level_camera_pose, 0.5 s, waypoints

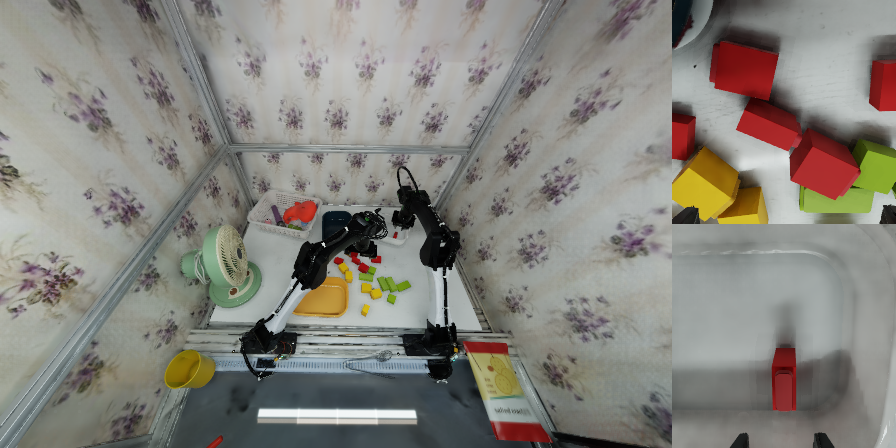R 334 754 648, 4 98 18, 94 2 -34, 26. L 120 757 480, 3 100 9, 99 -2 -17, 81. Camera 854, 1 75 66, 100 -2 0
R583689412504598518594502466026 L530689370503600509599498483081

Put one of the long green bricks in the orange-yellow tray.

R583686412504598521594504466027 L539694355501600500598499479081
